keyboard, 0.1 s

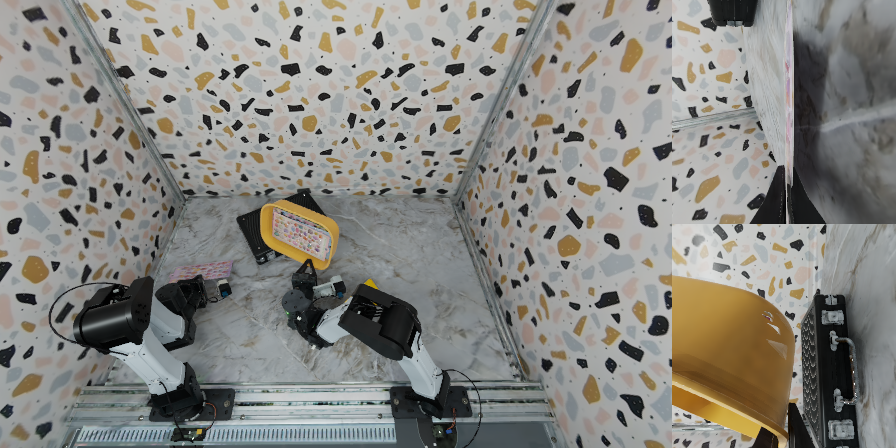R -73 748 466, 9 3 100, 1 100 -3, 6. L -438 847 470, -12 37 92, 5 93 -37, 4. Camera 880, 1 77 64, 100 -1 0

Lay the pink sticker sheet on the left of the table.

R> x6 L> d1 f3 s6 k3 z21
